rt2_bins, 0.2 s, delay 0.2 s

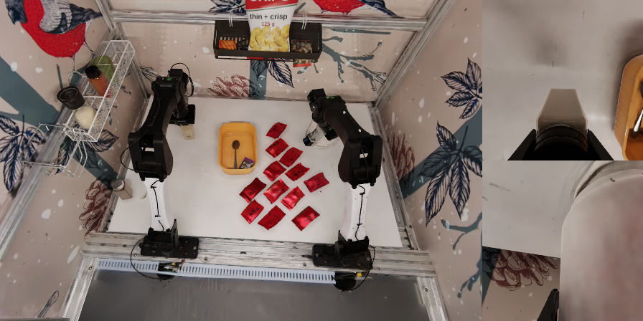R 464 -308 121, 20 -57 -80, 93 37 -3, 5. L 445 296 165, 19 1 -98, 8 -100 0, 41. Camera -188 40 974, 51 3 -86, 6 -100 0

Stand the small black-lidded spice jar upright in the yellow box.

0 127 128 123 128 129 128 255 126 112 128 128 129 127 255
